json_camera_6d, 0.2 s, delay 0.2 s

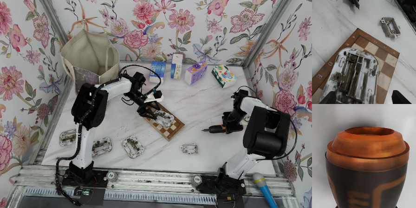R 371 129 927, -1 56 83, 11 82 -56, 40. L 1 45 905, 73 62 28, -27 64 -72, 68. Camera 859, 0 -55 -83
{"right": {"position": [0.371, 0.129, 0.927], "rotation": [0.994, -0.083, 0.068, 0.107, 0.822, -0.559], "gripper": 0.040}, "left": {"position": [0.001, 0.045, 0.905], "rotation": [0.627, -0.453, -0.634, -0.267, 0.639, -0.721], "gripper": 0.068}}

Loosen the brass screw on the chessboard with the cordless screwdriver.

{"right": {"position": [0.374, 0.102, 0.896], "rotation": [0.995, -0.085, 0.053, 0.101, 0.835, -0.540], "gripper": 0.000}, "left": {"position": [0.006, 0.043, 0.912], "rotation": [0.385, -0.328, -0.862, -0.467, 0.737, -0.489], "gripper": 0.069}}
